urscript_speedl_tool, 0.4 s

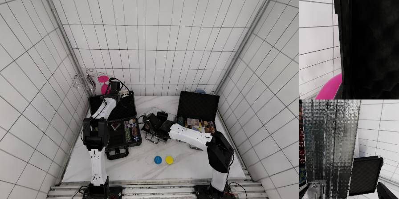R 101 706 493, 23 51 83, 11 -86 50, 76. L -233 685 704, -17 58 80, 13 81 -57, 11. Camera 877, 2 73 68, 100 -2 0

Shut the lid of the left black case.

speedl(in_tool([0.012, -0.102, -0.004, 0.14, 0.00, 0.01]), a=5) # right
rq_move(50) # right
speedl(in_tool([-0.003, -0.001, -0.134, 0.36, 0.00, -0.01]), a=5) # left
rq_move(238) # left
